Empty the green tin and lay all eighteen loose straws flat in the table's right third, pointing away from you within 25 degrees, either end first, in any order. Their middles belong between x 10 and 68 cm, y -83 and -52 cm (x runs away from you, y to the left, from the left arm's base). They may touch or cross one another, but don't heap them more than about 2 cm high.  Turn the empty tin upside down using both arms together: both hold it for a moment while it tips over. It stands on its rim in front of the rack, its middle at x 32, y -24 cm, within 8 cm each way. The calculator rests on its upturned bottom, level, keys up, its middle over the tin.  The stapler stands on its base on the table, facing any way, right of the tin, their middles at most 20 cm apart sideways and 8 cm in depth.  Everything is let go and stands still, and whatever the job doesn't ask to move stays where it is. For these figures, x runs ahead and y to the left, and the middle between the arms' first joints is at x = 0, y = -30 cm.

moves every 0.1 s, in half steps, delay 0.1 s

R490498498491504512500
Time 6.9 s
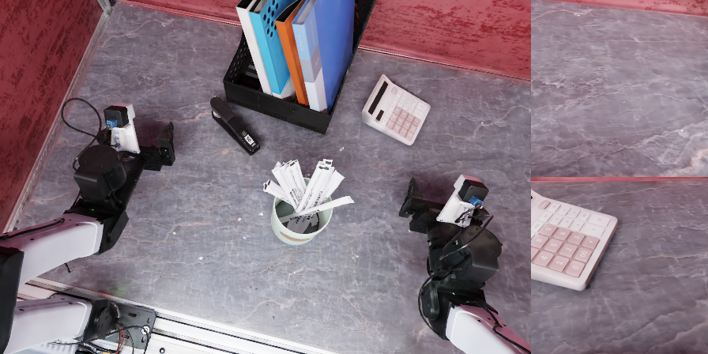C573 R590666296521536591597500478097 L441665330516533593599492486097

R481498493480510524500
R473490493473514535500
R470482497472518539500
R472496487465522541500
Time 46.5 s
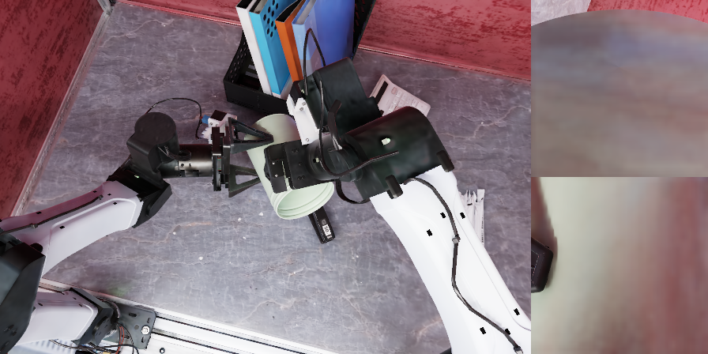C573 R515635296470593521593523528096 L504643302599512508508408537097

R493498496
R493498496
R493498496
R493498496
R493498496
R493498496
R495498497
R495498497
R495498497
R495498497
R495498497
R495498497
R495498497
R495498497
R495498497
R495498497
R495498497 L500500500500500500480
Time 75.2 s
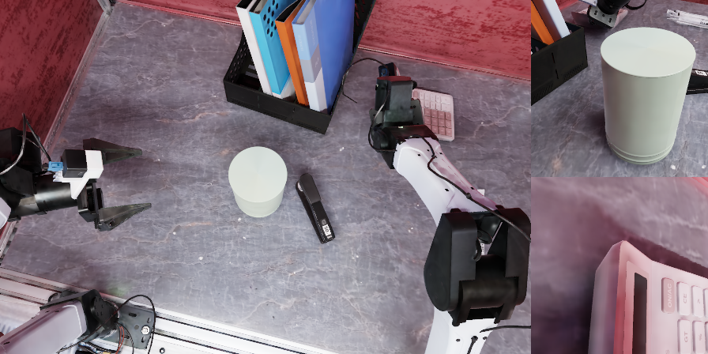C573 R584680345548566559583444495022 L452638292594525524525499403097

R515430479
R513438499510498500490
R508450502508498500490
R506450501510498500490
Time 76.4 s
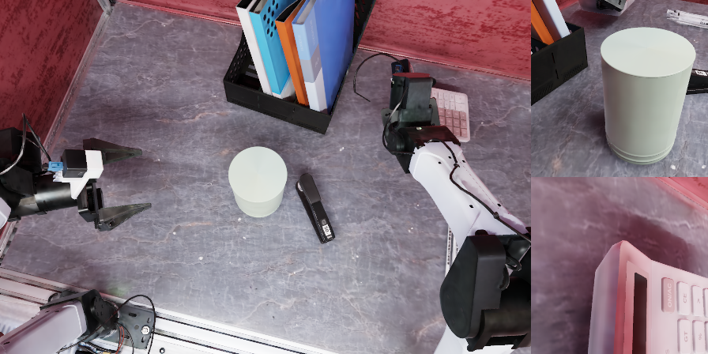C573 R586670341547565560583444495022 L452638292594525524525499403097

R500506502
R500506502
R500508500
R500508500
R500508500
R500508500
R500508500
R500508500
R500508500
R500508500
R502508499
R502506499
R480472479498494500490
R458436459498486500490
R443400439500480500490
R427358435504474501490
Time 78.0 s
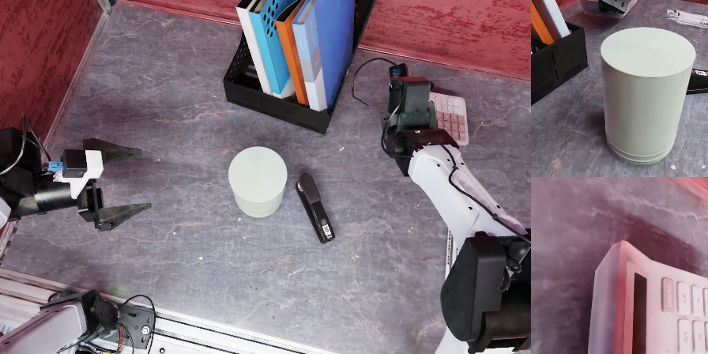C573 R584671338546567558583444499022 L452638292594525524525499403097

R444368458510478500490
R447376454508480500490
R450400441498480500490
R436406423492476498490
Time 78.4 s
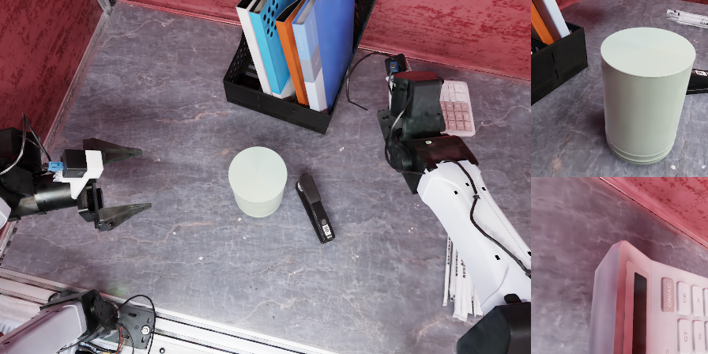C573 R575651333539563567583444504022 L452638292594525524525499403097

R423390418494472501490
R420398423498474500490
R424416430498480500490
R429434438496482499490
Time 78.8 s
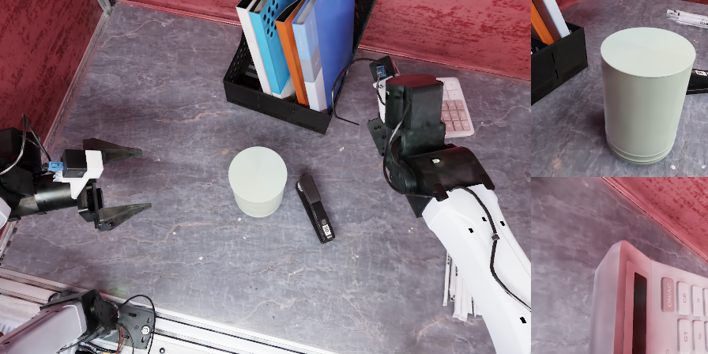C573 R565639324532564570582444514022 L452638292594525524525499403097

R427450443496486499490
R427448445500490500490
R426442447506494501490
R426442449508496502490
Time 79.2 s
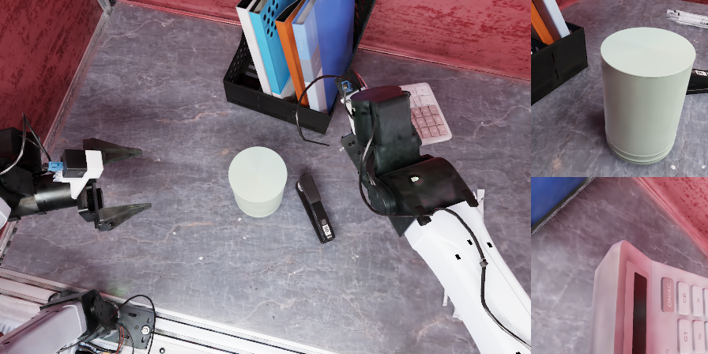C573 R550636316524568570579445527022 L452638292594525524525499403097

R429444454510500502490
R433448455510502502490
R460454468508506502490
R462460468508506502490
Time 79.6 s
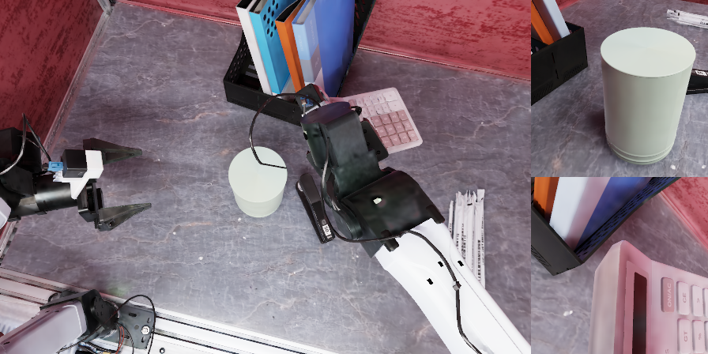C573 R535633311519567572577445531022 L452638292594525524525499403097

R457468467506506501490
R441474463504504499490
R452480470
R453486472502502499490
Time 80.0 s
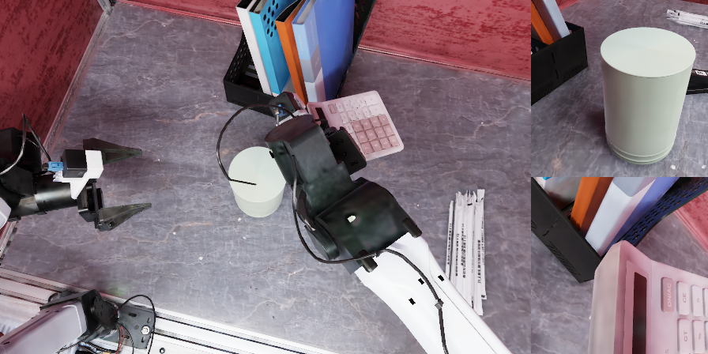C573 R525630306516566573577445532022 L452638292594525524525499403097

R456488471
R442486469503504497490
R453484472
R456486471503502497490
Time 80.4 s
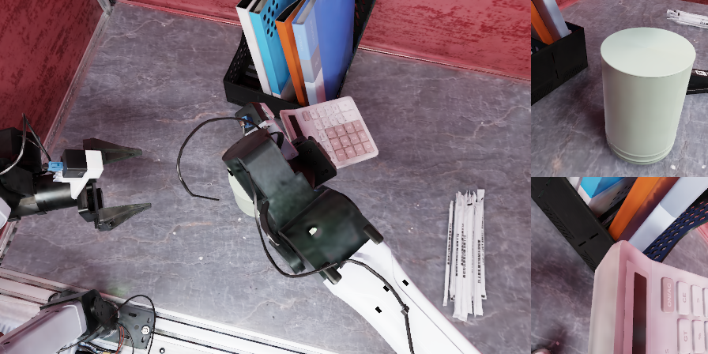C573 R514630303514566574577445534022 L452638292594525524525499403097

R458486471503504497490
R443482470503504497490
R457484473
R458488469501504496490
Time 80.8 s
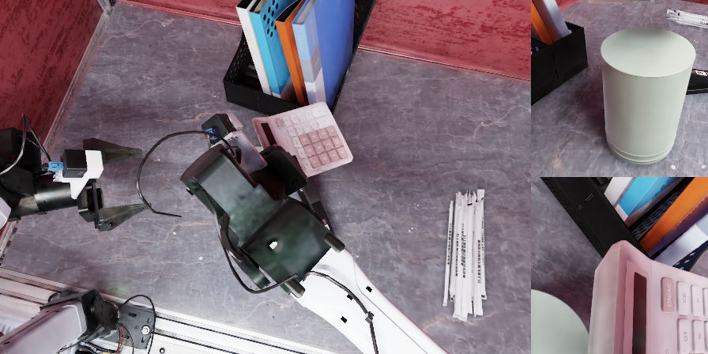C573 R503630299511566574576446536022 L452638292594525524525499403097

R460490468501504494490
R446488467503504495490
R462490470503502495490
R473506475503504495490
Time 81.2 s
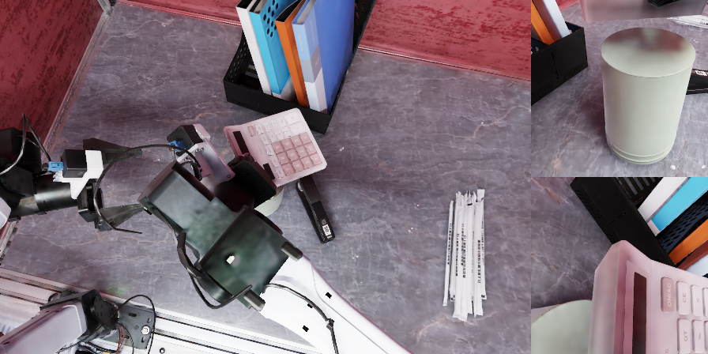C573 R492630295509566575575447538022 L452638292594525524525499403097

R490516481502506492490
R489522485504508493490
R487522487504506493490
R487514485503504495490
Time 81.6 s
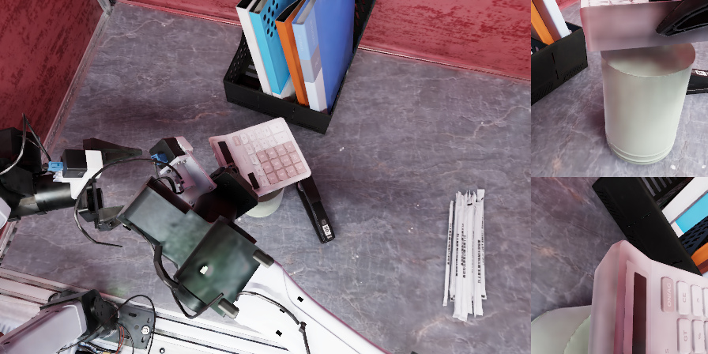C573 R487634293509567574574446539022 L452638292594525524525499403097

R498508491505504495490
R507506498507506498490
R513510499507506496490
R513512497505506495490
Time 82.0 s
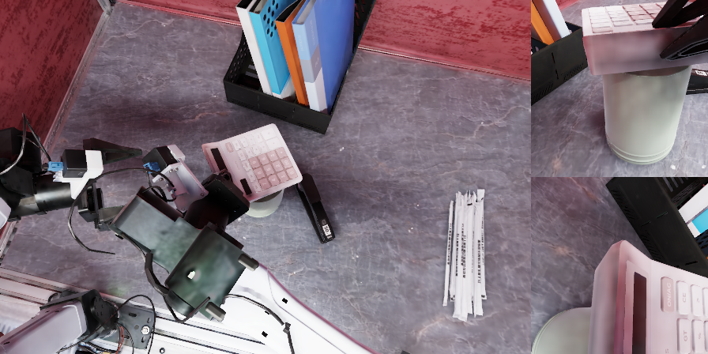C573 R484638292509567574574446540022 L452638292594525524525499403097

R513506497505506497490
R511500498507506498490
R513502497507506498490
R512500495505504497490
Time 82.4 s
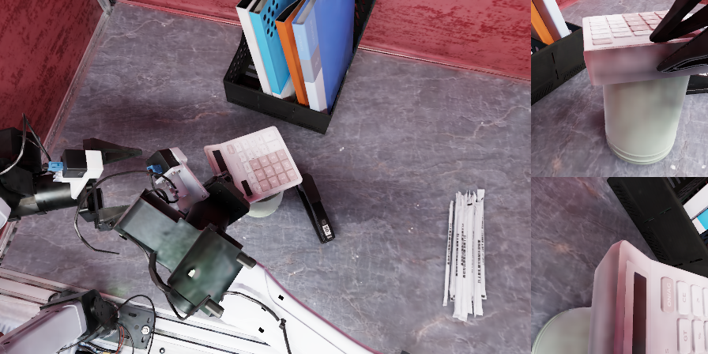C573 R485640292510566575574445539022 L452638292594525524525499403097

R512500493
R511498490
R511498488
R511496488
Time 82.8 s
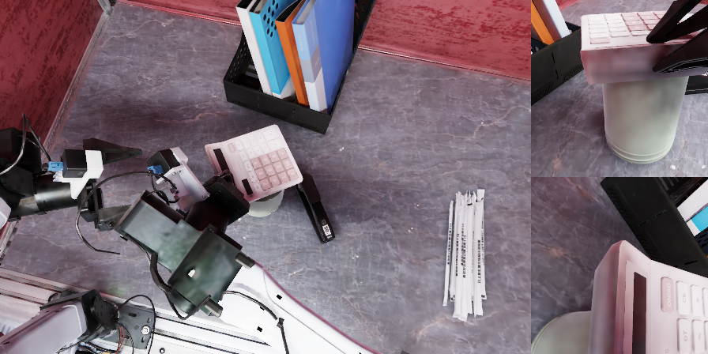C573 R485641293511564576574444537022 L452638292594525524525499403097

R511498488
R511498488
R511498490
R508498492
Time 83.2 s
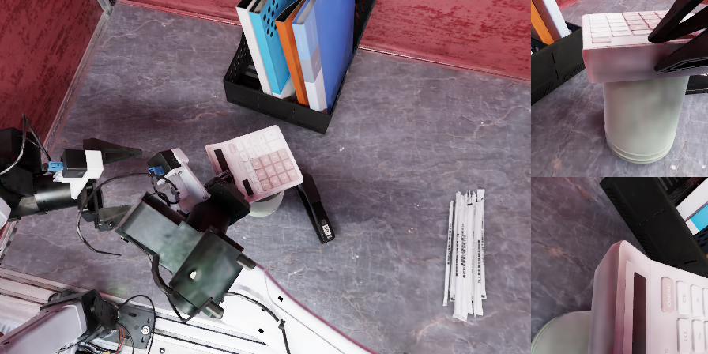C573 R485641292511564576574444536022 L452638292594525524525499403097

R508498494
R506498493
R503496495
R503498497
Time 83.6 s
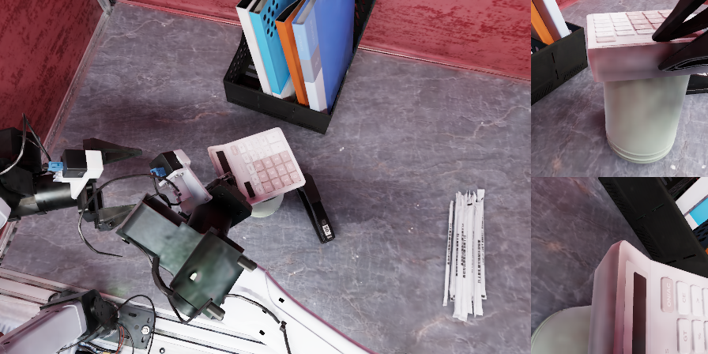C573 R486641291512564576574444536022 L452638292594525524525499403097

R500498498
hold
hold
hold
R500498502500500500528
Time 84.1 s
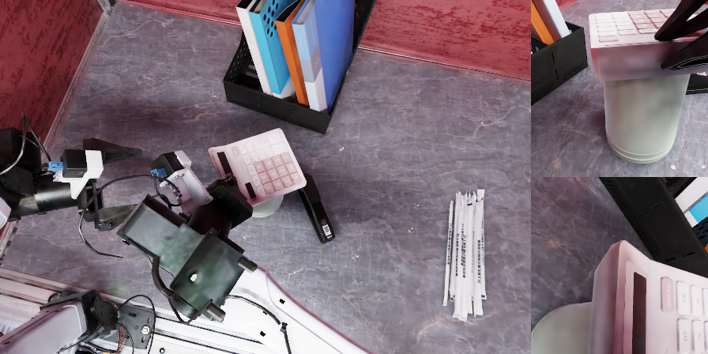C573 R486641291512565575574444536022 L452638292594525524525499403097

R500498502500500500528
R498496501500500500522
R495496503
R495494503
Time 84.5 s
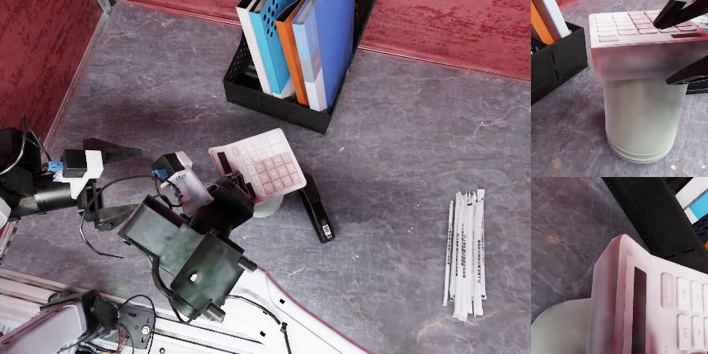C573 R487641291513565575573443537049 L452638292594525524525499403097

R495494505
R495494505
R495496505
R493480480
R490464454
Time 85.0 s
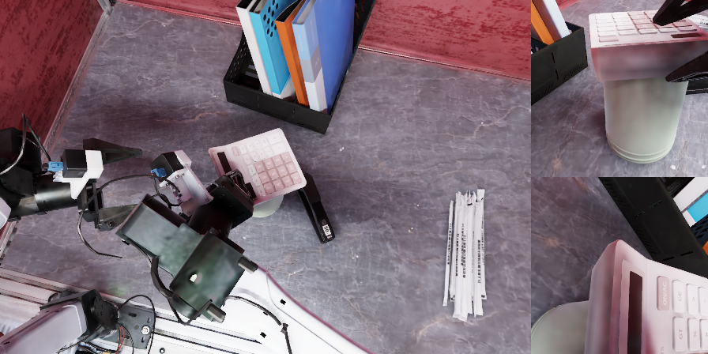C573 R487640291512565575574443537049 L452638292594525524525499403097

R492442420
R502426398
R521418386
R538414384503508497500
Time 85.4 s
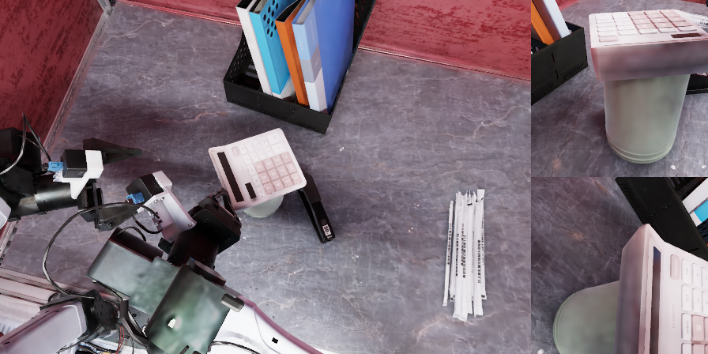C573 R481632279508566575573445540049 L452638292594525524525499403097

R543444422501510494500
R542472463502510492500
R536498494502512492500
R528506505502510492500
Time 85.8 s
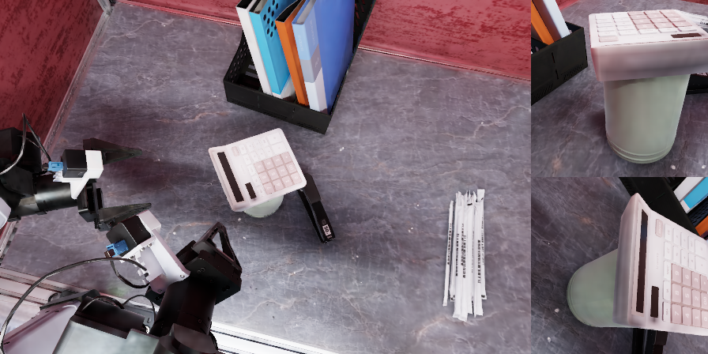C573 R483622265507566575574446540049 L452638292594525524525499403097

R521504507501508494500
R519504507503506495500
R515504508503506495500
R509504504
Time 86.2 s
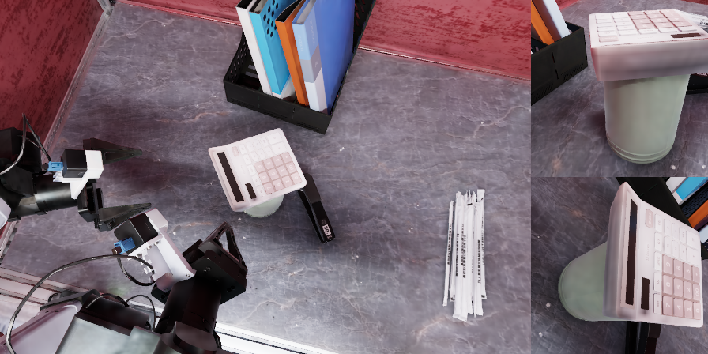C573 R485622266510565575574445538049 L452638292594525524525499403097

R504502501
hold
hold
hold
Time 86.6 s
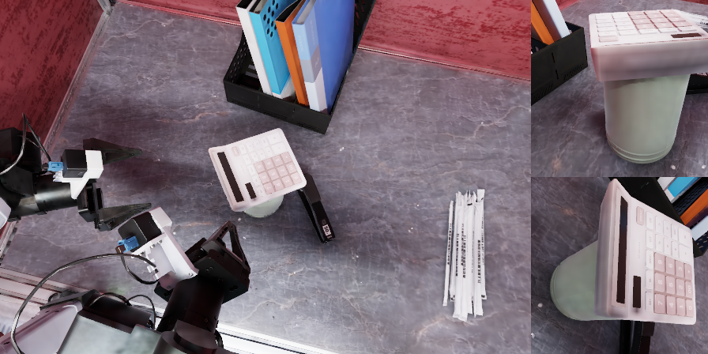C573 R486622266512564576574444536049 L452638292594525524525499403097

R498504500
hold
hold
hold
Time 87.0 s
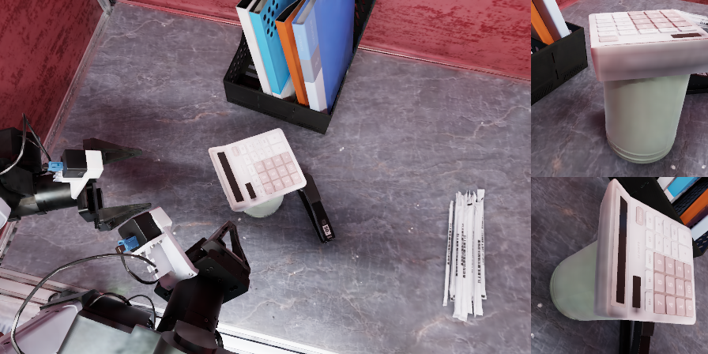C573 R486622266512564576574444536049 L452638292594525524525499403097

hold
hold
hold
hold
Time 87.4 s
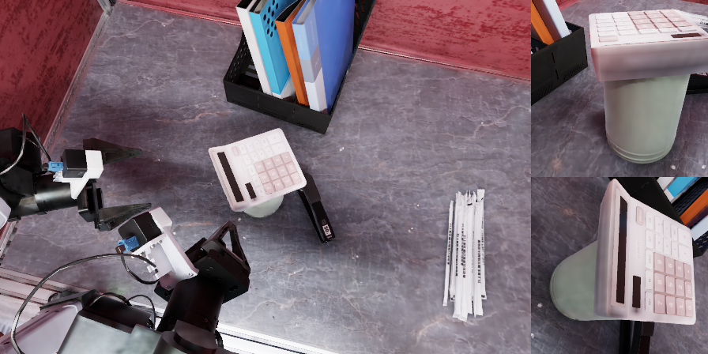C573 R486622266512564576574444536049 L452638292594525524525499403097

hold
hold
hold
hold
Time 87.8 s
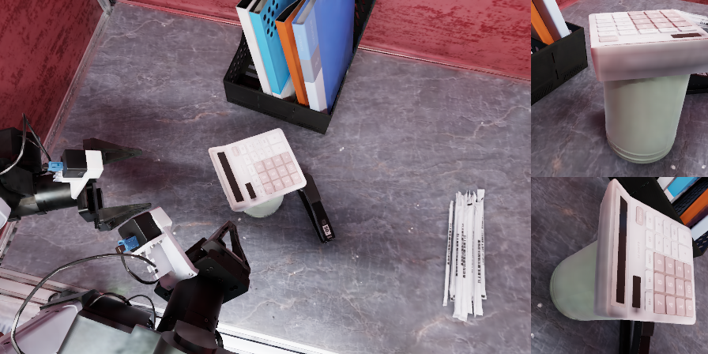C573 R486622266512564576574444536049 L452638292594525524525499403097

done
